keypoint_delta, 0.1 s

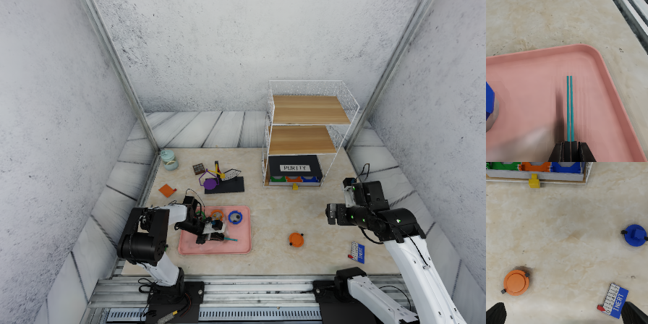R 341 653 338, 0 84 55, 100 0 0, 93. L -98 857 328, 79 60 -13, -17 0 -99, 11. Camera 890, 0 75 66, 100 0 0

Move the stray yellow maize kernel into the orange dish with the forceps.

R500500500500500500500500500 L501512501499499501497501492
